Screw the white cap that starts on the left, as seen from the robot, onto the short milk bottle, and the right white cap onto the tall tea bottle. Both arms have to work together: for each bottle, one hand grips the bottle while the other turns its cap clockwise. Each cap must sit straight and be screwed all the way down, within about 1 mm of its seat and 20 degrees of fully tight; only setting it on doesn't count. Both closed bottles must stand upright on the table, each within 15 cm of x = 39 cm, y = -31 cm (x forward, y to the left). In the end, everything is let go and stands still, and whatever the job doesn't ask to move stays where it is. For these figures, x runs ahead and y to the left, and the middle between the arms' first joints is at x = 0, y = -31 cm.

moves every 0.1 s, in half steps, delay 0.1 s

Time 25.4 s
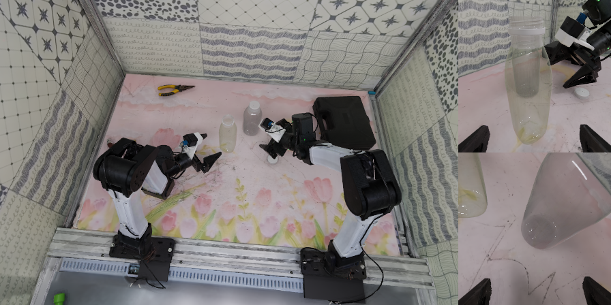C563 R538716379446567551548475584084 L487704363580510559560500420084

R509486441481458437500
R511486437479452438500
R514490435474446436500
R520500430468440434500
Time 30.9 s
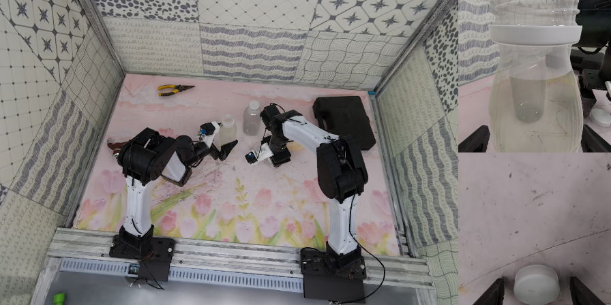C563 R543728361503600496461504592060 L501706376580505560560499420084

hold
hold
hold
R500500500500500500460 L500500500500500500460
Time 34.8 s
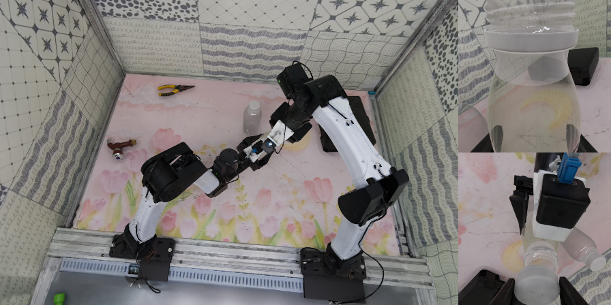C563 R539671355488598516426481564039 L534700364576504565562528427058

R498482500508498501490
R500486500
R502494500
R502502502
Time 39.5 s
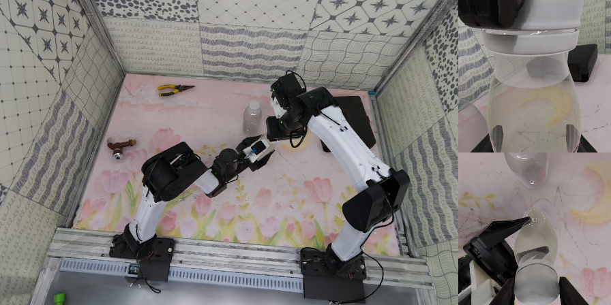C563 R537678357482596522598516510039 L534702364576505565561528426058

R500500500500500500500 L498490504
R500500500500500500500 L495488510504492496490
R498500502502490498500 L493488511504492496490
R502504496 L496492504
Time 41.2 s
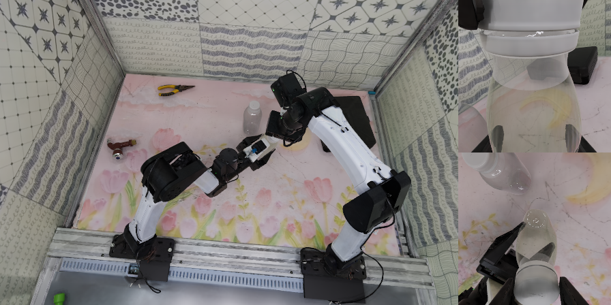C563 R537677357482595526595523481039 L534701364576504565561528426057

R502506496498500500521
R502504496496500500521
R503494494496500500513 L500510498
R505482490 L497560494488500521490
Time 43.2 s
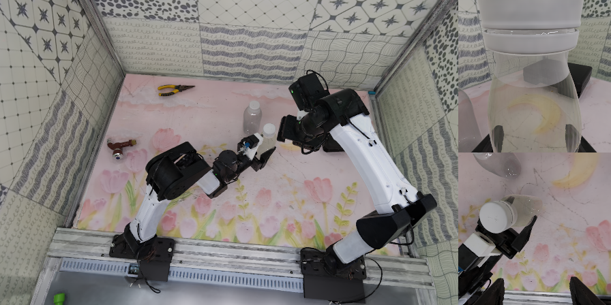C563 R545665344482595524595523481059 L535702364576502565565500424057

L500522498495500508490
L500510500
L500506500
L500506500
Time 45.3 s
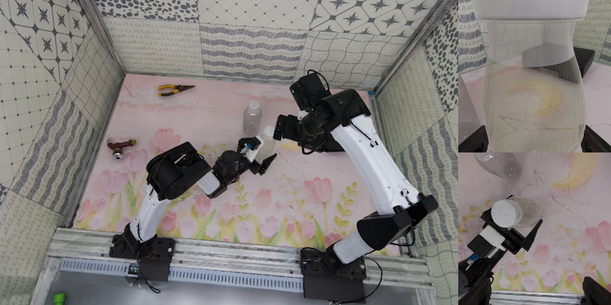C563 R545665344482595524595523481084 L534709363576512564565500424084

L472474480505500494500
L459464469507500491500
L453448464509500487500
L453424464515500483500
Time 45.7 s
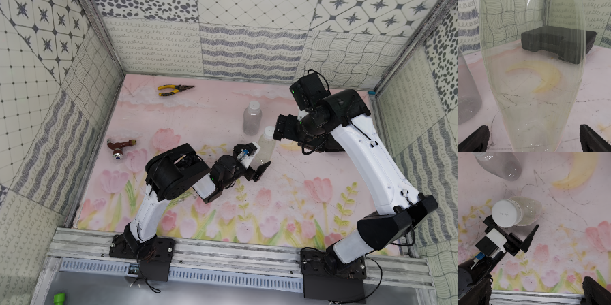C563 R545665344482595524595523481084 L529716358575522563564500423084

L466414475516500479500
L474416482516500479500
L492422495516498479500
L498430500516500479500
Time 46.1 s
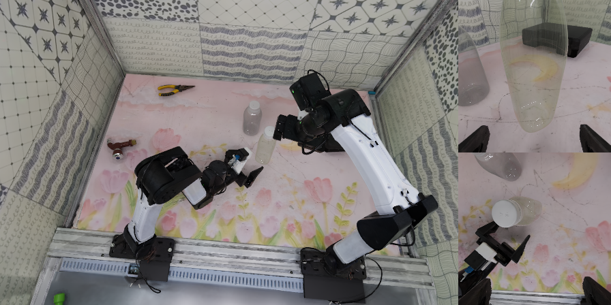C563 R545665344482595524595523481084 L522714353574523563564500423084

L502432504516500479500
L503434506516500481500
L504438502514500481500
L504438502514500481500
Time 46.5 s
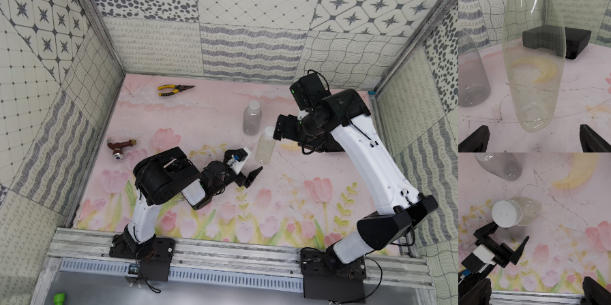C563 R545665344482595524595523481084 L522713353575521563564500423084

L502442504513500483500
L502452504511498485500
L502468502507500489500
L502486500504500496500
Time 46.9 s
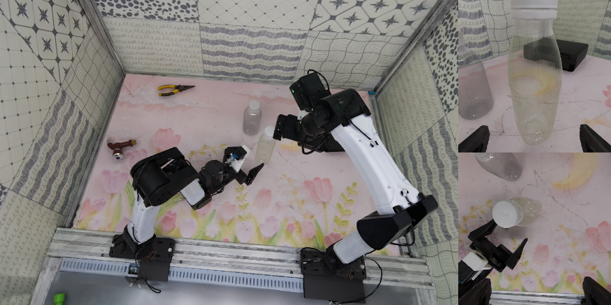C563 R545665345481595524595523481084 L522707354576513564565500424084

hold
hold
hold
hold
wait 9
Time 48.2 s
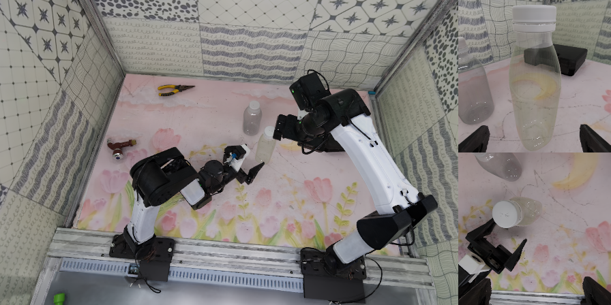C563 R545665345481595524595523481084 L522705354576511564565500424084

hold
hold
hold
hold
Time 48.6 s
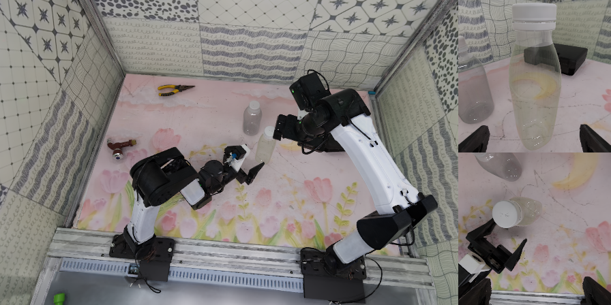C563 R545665345481595524595523481084 L522706354576511564565500424084

done
